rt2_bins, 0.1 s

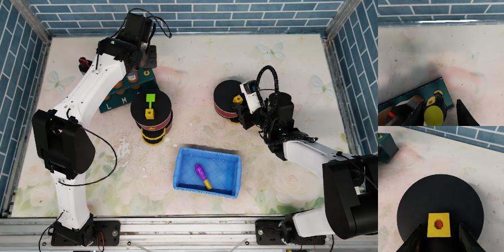R 397 -176 81, 73 46 -51, 53 -85 -1, 45. L 531 138 151, 58 0 -81, -1 -100 0, 42. Camera 10 -12 845, 37 1 -93, 0 -100 -1

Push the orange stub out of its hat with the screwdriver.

0 128 128 128 128 128 128 134 128 128 128 128 128 128 146
